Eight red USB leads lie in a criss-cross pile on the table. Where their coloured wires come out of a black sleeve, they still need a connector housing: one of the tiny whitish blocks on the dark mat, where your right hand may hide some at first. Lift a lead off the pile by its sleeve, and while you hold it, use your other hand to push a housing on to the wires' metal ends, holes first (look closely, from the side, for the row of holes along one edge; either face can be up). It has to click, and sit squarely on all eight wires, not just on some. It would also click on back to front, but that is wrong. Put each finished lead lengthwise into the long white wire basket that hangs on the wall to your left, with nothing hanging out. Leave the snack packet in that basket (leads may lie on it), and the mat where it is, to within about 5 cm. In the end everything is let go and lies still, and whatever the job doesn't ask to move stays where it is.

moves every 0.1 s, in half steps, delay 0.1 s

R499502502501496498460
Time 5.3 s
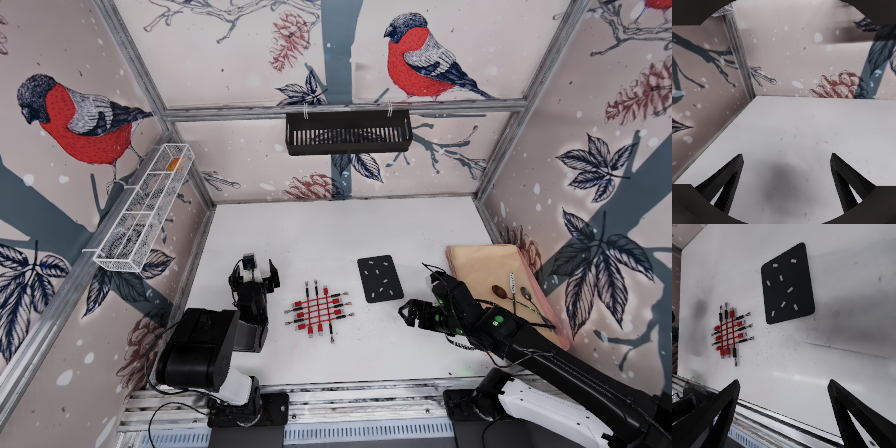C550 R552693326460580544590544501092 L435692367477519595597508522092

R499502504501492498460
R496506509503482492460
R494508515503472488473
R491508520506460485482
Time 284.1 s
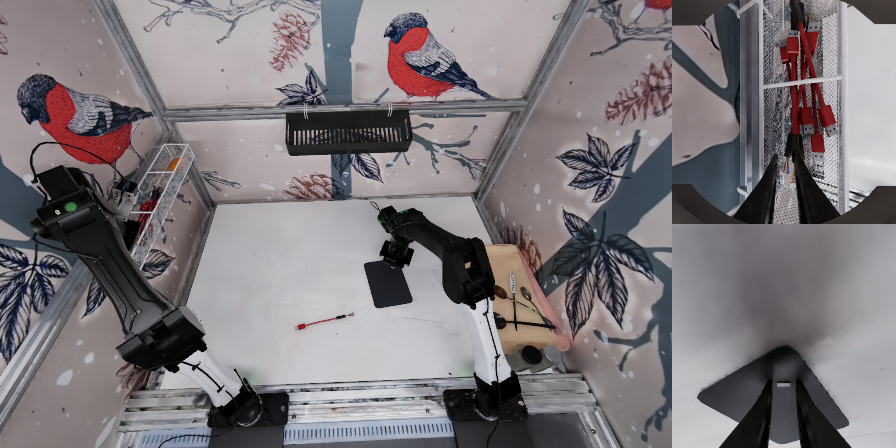C550 R549722380500600497591499458025 L373634349459582540589545500019

R499506494
R501506496
R501504496
R499504497
R499504497
R499504497
R499504497
R501504496
R499504497
R499504497
R499504497
R501504498
R501502498500500500483 L503498499
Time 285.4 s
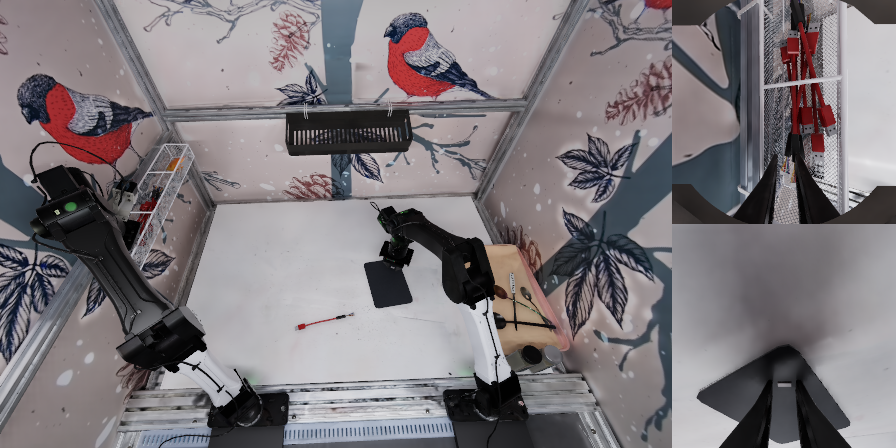C550 R549722380499600497591499458025 L373634349459582540589545500019

R501502498500500500483 L503494499499500502500
R503502499498500499491 L508482496499500509500
R503502499 L510476492498500513500
R503498499500500500488 L530472489496500519500
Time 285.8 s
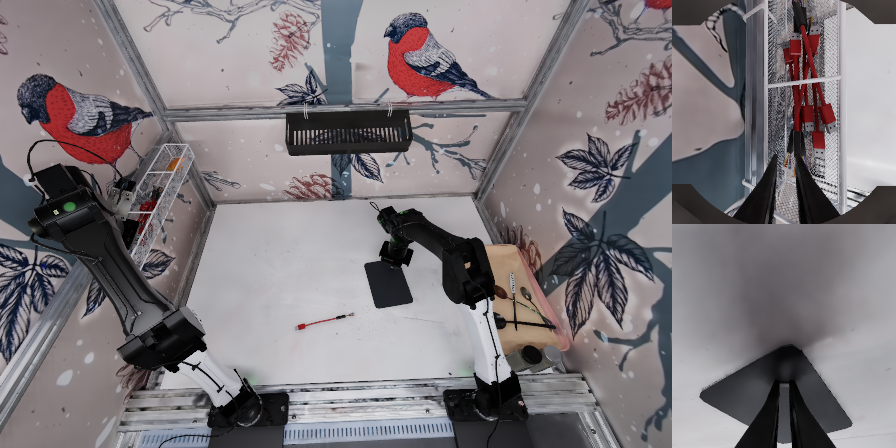C550 R549722380499600497591500458012 L373633349457581539588547500019

R502492501500500500488 L546464485498500525500
R501478503504500501489 L566464482501500527500
R500464507508500503490 L573466482504498529500
R499446509513498506490 L572480486506496523500
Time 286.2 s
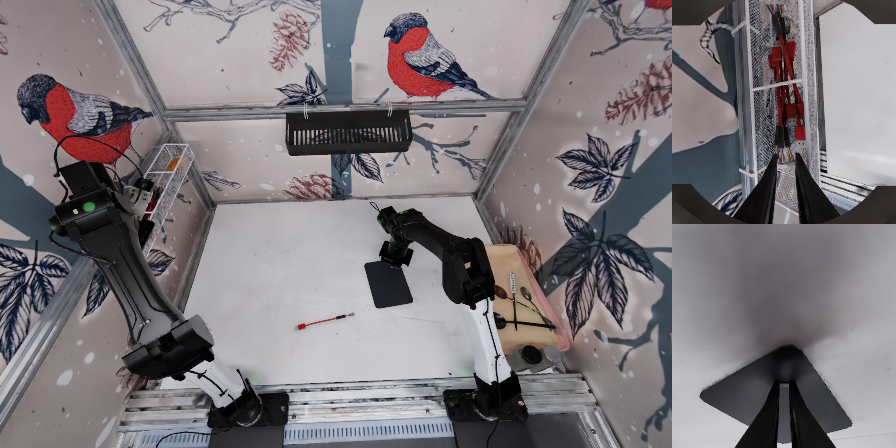C550 R549722380499600497591500458011 L383631348452579538584554494019

R497430512517498507490 L569492494506494516500
R494418508522490510490 L563508497506496509500
R492406512530482513490 L560522497503500502500
R491404503536468515490 L560534490502506497500
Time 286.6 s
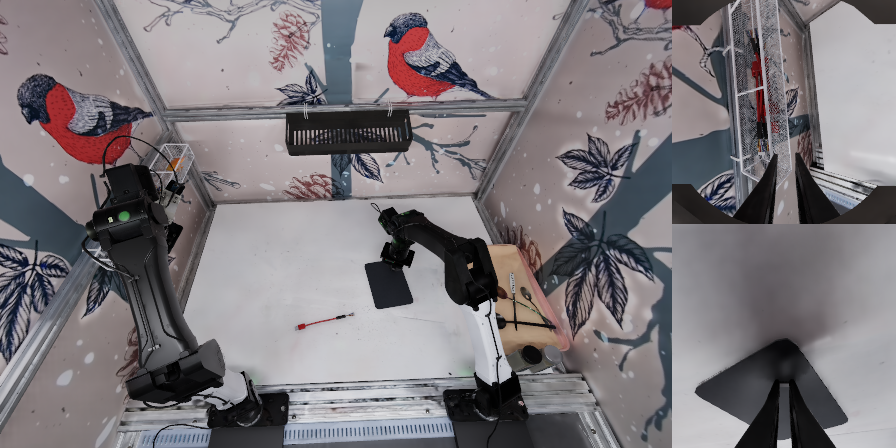C550 R550721377499600497592500460012 L396631347449576540580559490019

R487406501541460518490 L563536490502512494500
R486416500543452519490 L564540488501516491500
R484422502544448520490 L569542491501520488500
R482424505546446522490 L572546494500522486500
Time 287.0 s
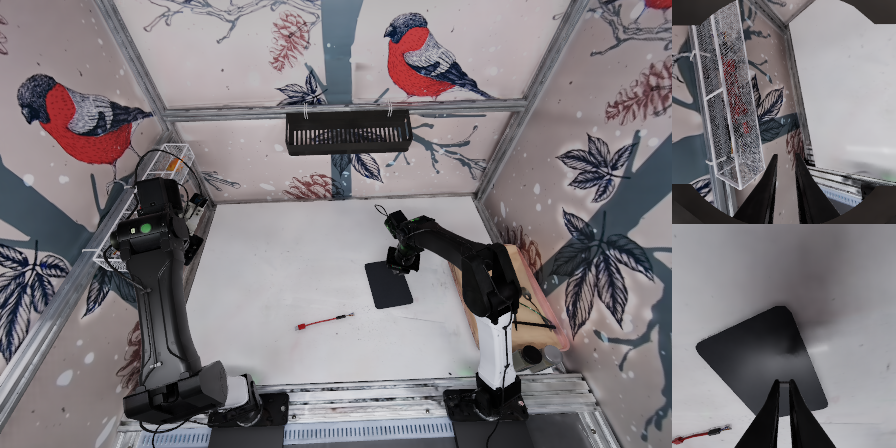C550 R551715370494600505597507477012 L407638344454579540580557481019

R481422504546446522490 L575548496501526484500
R479420505547446523490 L577550494500526483500
R481420504547444523490 L578550495500526483500
R481422504546444524490 L580550496500528483500
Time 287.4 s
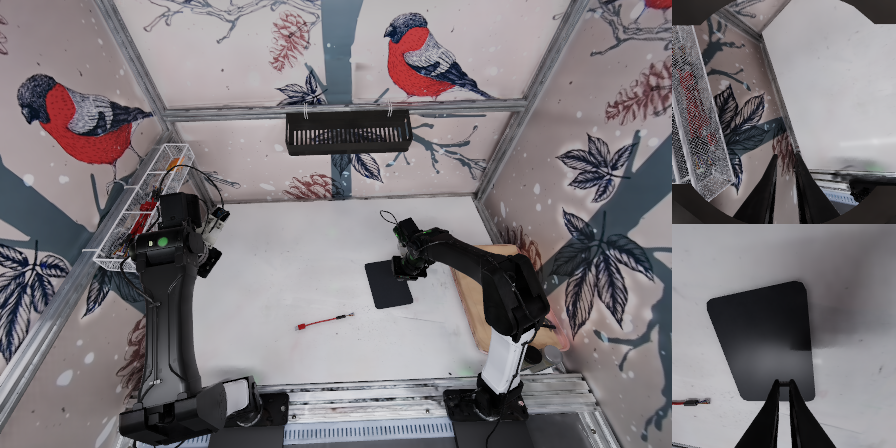C550 R552712363485598512599514503012 L418646342465583543581550469019

R482422502545444523490 L580552496500528483500
R482422502546444522490 L579552494498526482500
R484422502546446522490 L579550494498526482500
R484422499546446522490 L579552494498526482500
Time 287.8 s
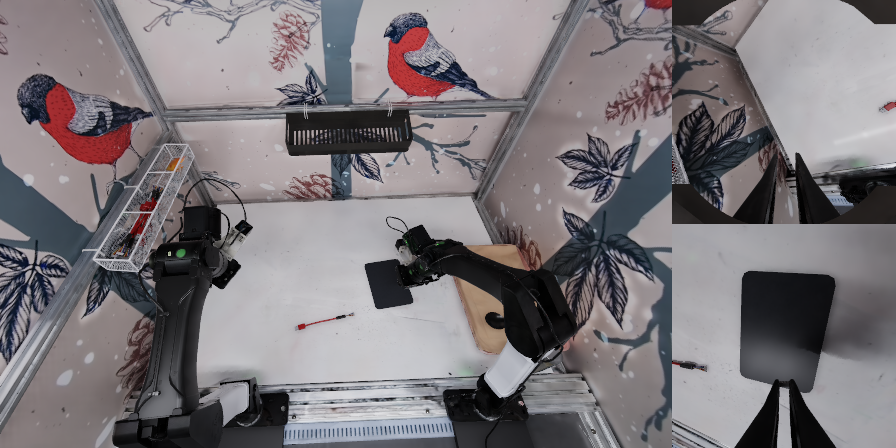C550 R551708357474595518593520530012 L430654340478587543578543454019

R485422497545444523490 L579554494498526482500
R485424494545444523490 L581554492496526481500
R484424492545444523490 L581552492497526479500
R483424489545444523490 L581552492497526479500
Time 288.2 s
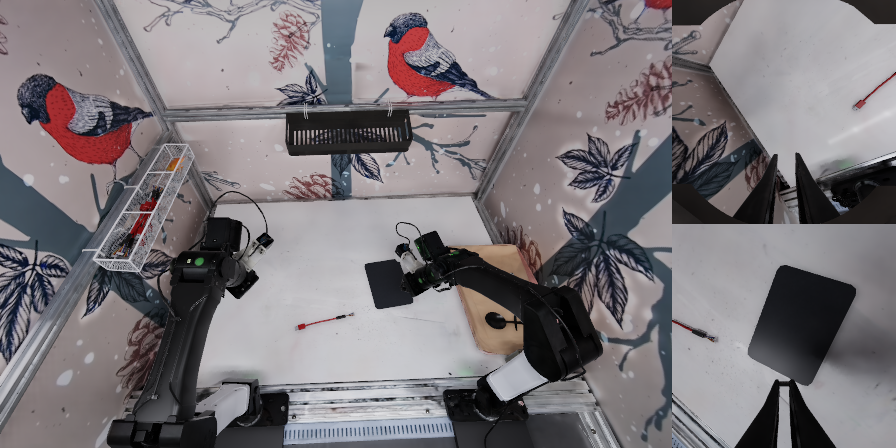C550 R551705352462590520581521555012 L441663338490590542573535441019

R483424486545442523490 L582552490497526479500
R486424485545442523490 L582552490497526479500
R485426483545442523490 L582552490497526479500
R485428480545442523490 L582552490497526479500
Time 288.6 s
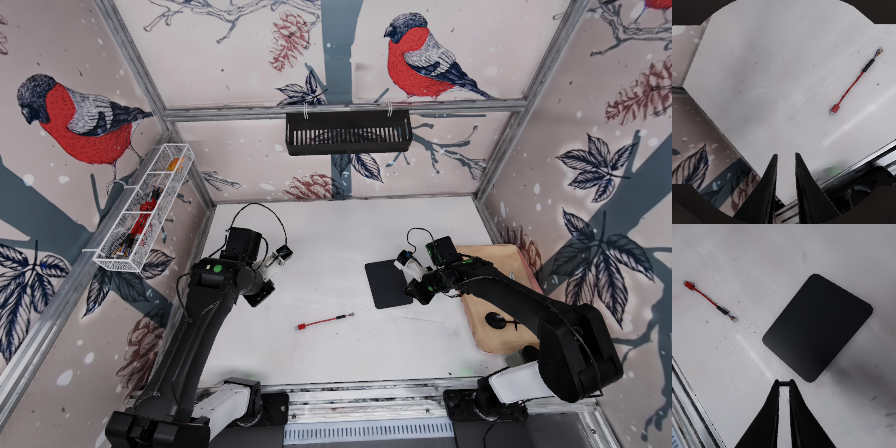C550 R551701346451585520563519575012 L453671336503592538565527429019

R485430475543442522490 L582550490496526478500
R486432474540446520490 L584550490496526478500
R489436473537450520490 L584552490496526478500
R489442480532460517490 L584556490493526478500
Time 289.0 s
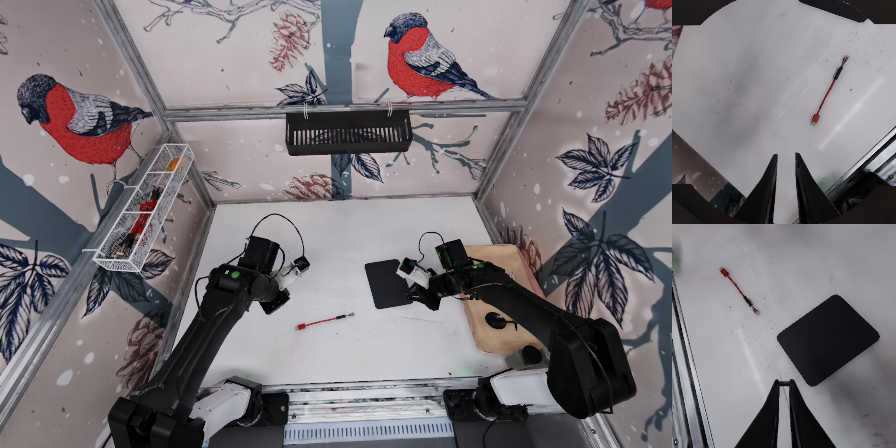C550 R551697341440579516541512591012 L464679334515593534556520420019

R492448487528470516490 L584558490490526479500
R491452496521480515490 L584558490490526479500
R492454502518488512490 L586558488493526478500
R493456507517492511490 L585558485493526478500
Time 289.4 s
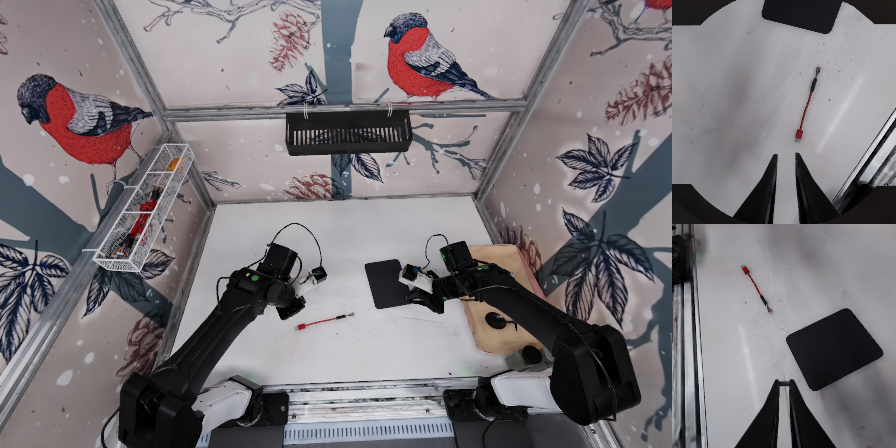C550 R551695338436576513528508596011 L476688333526593526545512412019

R493456510515494510490 L585556485491528477500
R493456510515496510490 L586554488491528477500
R492456512515498510490 L581552487490526479500
R494458513515498510490 L561538488495520482500
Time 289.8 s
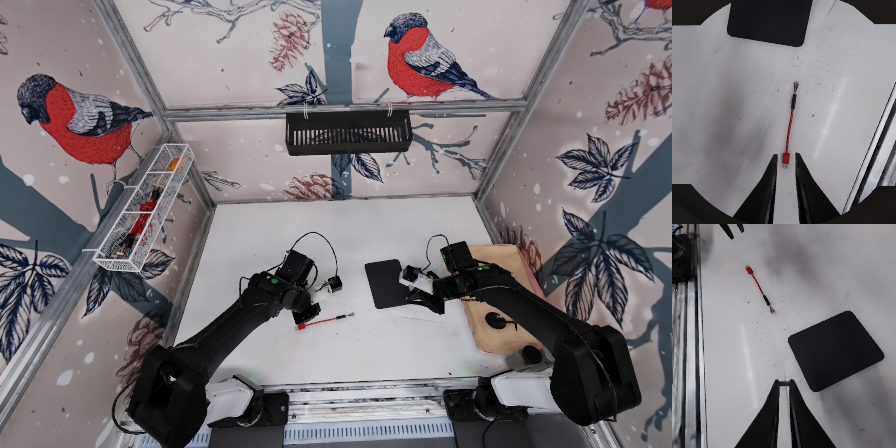C550 R551694337435575512526507596012 L487696331536592518533505406019

R494468513512498508490 L553536490496518485500
R495478514507500505490 L544534492497516486500
R496488509 L543538490496514488500
R498496506 L531534487494512491500
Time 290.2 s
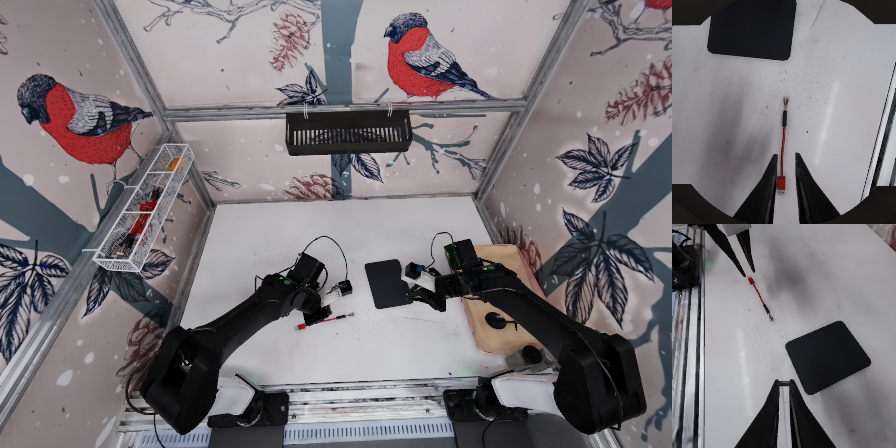C550 R550690338432572515525503597012 L494701331542590514526502404019

L524528490496510492500
L519526494496508492500
L517528492497506493500
L515530489496506495500
